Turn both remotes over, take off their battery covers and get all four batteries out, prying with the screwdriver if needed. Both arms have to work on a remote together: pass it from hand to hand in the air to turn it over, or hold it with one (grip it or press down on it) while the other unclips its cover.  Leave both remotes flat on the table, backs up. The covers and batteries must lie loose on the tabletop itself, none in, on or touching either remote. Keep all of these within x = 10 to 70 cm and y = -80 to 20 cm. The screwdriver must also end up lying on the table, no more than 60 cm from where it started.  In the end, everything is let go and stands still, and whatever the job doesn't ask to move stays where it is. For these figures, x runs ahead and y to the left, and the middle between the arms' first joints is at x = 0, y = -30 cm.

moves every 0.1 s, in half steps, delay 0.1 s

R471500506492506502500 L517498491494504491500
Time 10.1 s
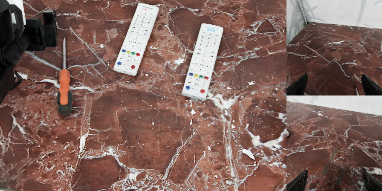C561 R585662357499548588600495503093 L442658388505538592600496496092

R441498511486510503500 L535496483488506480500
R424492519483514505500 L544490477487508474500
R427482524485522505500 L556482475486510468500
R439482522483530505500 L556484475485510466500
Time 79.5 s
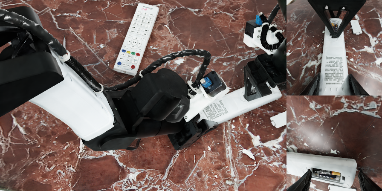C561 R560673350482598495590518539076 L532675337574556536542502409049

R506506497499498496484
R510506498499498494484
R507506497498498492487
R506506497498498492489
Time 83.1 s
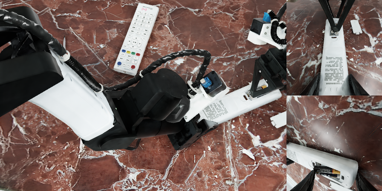C561 R561672350464592485583539540068 L532675337574556536542502409049

R496490503498504511500
R496492503498504509500
R496492503497504507500
R496492503499504504500
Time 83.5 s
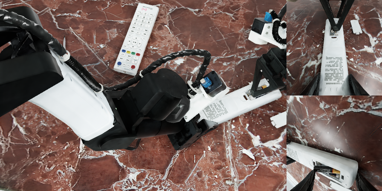C561 R561672350462591484582541539068 L532675337574556536542502409049

R496492503
R496494503
R496494503
R496494503
R496494503
R496494503
R496494503
R498494502
R498494502
R498492502500502502514
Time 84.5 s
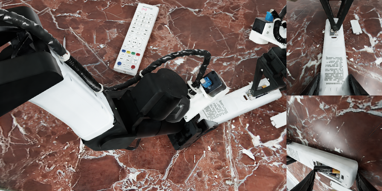C561 R561672350461591484582542538068 L532675337574556536542502409049

R501488504500502502509
R503488504
R509490502
R519466504503502493500
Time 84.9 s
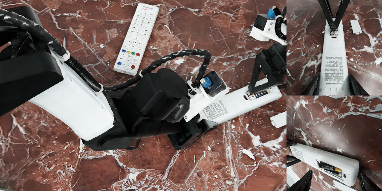C561 R560670350458589484582545534078 L532675337574556536542501409049

R531438510502510489500
R524446508501524485500
R512462500501534482500
R502480489498540478500
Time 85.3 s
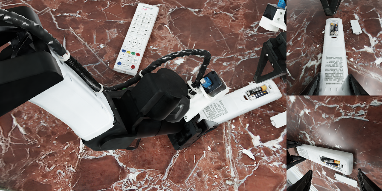C561 R562664352458590487586544524078 L532675337574556536542501409049

R500496490497544476500
R497504496499546474500
R496504501501546471500
R497502505503548471490
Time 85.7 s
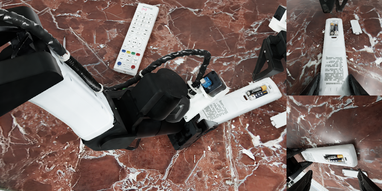C561 R561664349461592490592539499078 L532675337574557536542502409049

R500500508505550471490
R502502508505550471488
R502502508505550471493
R502502508506550470489
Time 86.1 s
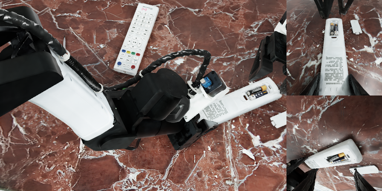C561 R558664348469595495591528470060 L532675337574557536542502409049

R502502510506550468493
R502500510506550468490
R504498511506552470493
R506500509506552470489
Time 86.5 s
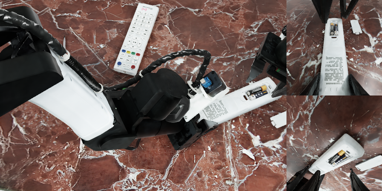C561 R556665347476597497584519449048 L532675337574557536542502409049

R505498507506552470493
R506498509508552470490
R505498507508552470493
R505496507508552468494
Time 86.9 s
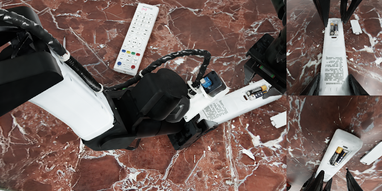C561 R554666346484599497569509428035 L532675337574557536542502409049

R507496507506552468500
R508496509506552468500
R506494511506552468500
R511496514507536474500
